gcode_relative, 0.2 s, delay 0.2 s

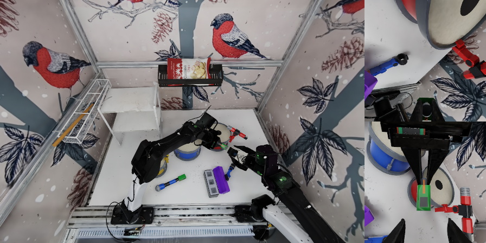R 242 -204 212, 77 40 -50, 64 -49 59, 51. L 308 -146 181, 4 -71 -70, 67 -50 54, 11. Camera -124 59 879, 65 -1 -76, -1 -100 0

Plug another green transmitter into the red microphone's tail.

T1 G91 G1 X9.2 Y4.7 Z-9.2 A0.2 B0.8 C0.3 S50.8
T2 G91 G1 X0.0 Y0.0 Z0.0 A0.0 B0.0 C0.0 S0.0
